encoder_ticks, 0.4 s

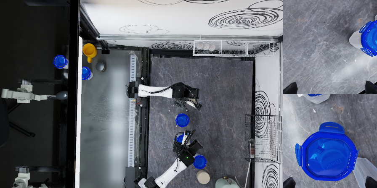R joints 44 110 106 -79 -3 -38, 272 -28 180, 5 14 -99, 99 -14 3, 93. L joints -2 77 81 -76 11 31, 277 261 235, 30 -21 -93, -57 -82 0, 94. Camera 23 256 2016, -1 2 -100, 100 2 -1
2549,3294,3256,1144,2010,1614,93,2026,2925,2972,1189,2169,2397,94

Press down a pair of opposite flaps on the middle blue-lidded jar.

2567,3305,3264,1118,2051,1721,95,2025,2925,2973,1184,2172,2396,94
